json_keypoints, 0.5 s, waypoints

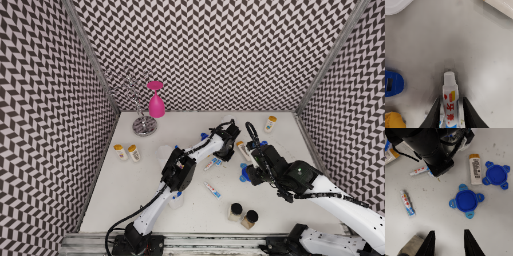R 236 -145 200, 54 16 -83, 37 -93 6, 33. L 401 -63 14, 19 -14 -97, -60 -80 0, 29. Camera -112 75 887, 63 2 -78, 1 -100 -2
{"right": {"points": [171.6, -164.7, 298.9, 226.6, -120.9, 198.1, 246.2, -169.8, 201.4]}, "left": {"points": [378.6, -46.6, 130.6, 386.8, -83.1, 13.9, 416.1, -43.5, 14.0]}}

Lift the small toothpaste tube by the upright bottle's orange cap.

{"right": {"points": [172.6, -164.9, 298.5, 226.4, -120.9, 197.1, 246.9, -170.4, 200.7]}, "left": {"points": [379.3, -46.0, 121.8, 391.9, -75.0, 4.9, 411.4, -48.7, 5.0]}}
